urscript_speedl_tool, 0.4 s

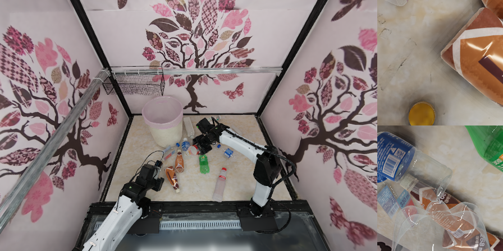R 45 734 427, -42 90 9, 50 32 -81, 58. L -186 824 278, 21 84 50, 92 0 -38, 54. Camera 897, -1 77 64, 100 1 0

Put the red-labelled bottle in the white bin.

speedl(in_tool([0.000, 0.000, 0.000, 0.00, 0.00, 0.00]), a=5) # right
rq_move(118) # right
speedl(in_tool([0.117, 0.065, -0.050, -0.23, 0.62, 0.24]), a=5) # left
rq_move(99) # left
